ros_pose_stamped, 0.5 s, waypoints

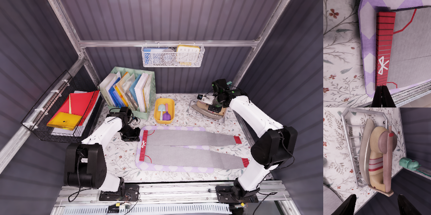R 464 -252 202, 52 -17 -84, 76 -34 55, 59. L 260 232 103, -3 -34 -94, -2 -94 34, 0. Camera -44 80 798, 63 1 -78, 1 -100 0
right_pose: {position: {x: 0.4645, y: -0.2518, z: 0.2022}, orientation: {x: 0.800, y: 0.527, z: 0.179, w: 0.224}}
right_gripper: {position: 0.0589}
left_pose: {position: {x: 0.2601, y: 0.2318, z: 0.1028}, orientation: {x: 0.985, y: -0.014, z: -0.012, w: 0.172}}
left_gripper: {position: 0.0000}

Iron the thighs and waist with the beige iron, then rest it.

right_pose: {position: {x: 0.4441, y: -0.2529, z: 0.1941}, orientation: {x: 0.802, y: 0.541, z: 0.137, w: 0.213}}
right_gripper: {position: 0.0600}
